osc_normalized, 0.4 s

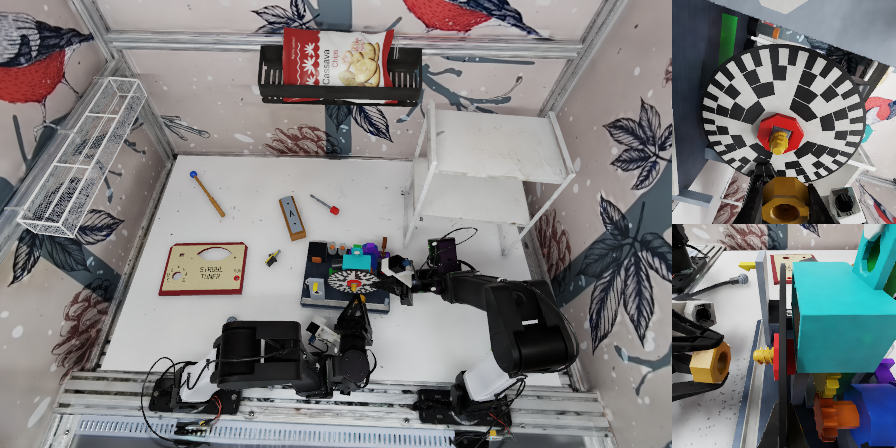R 261 -102 85, 5 94 -34, 100 -5 0, 3. L 208 -61 98, 99 -12 -3, 7 32 95, 27. Camera -108 -19 932, 54 2 -84, 4 -100 0

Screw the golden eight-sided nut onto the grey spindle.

[0.000, 0.000, 0.000, 0.000, 0.000, 0.000, 1.00, 0.021, 0.019, -0.018, -0.011, 0.002, 0.021, 1.00]
